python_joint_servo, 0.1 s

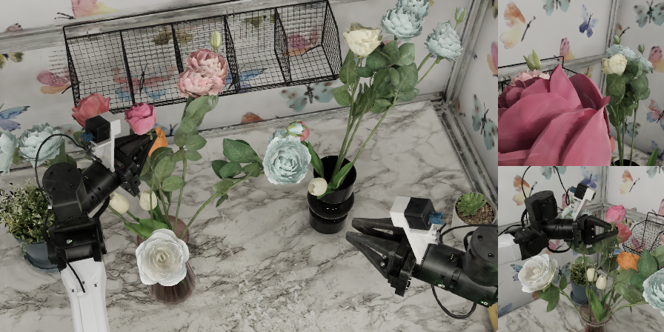R joints 96 66 117 -54 45 1, 100 -82 574, 63 77 -4, 77 -63 0, 20. L joints 2 85 87 9 56 -16, 401 179 474, 58 -81 9, -81 -58 11, 5. Camera -377 176 1460, 57 -12 -81, -21 -98 0
right.servo_j([1.675, 1.156, 2.040, -0.941, 0.780, 0.024])
right.gripper.move(0.020)
left.servo_j([0.035, 1.480, 1.511, 0.151, 0.973, -0.279])
left.gripper.move(0.005)

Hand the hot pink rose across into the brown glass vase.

right.gripper.move(0.021)
left.servo_j([-0.020, 1.502, 1.448, 0.106, 0.900, -0.156])
left.gripper.move(0.002)
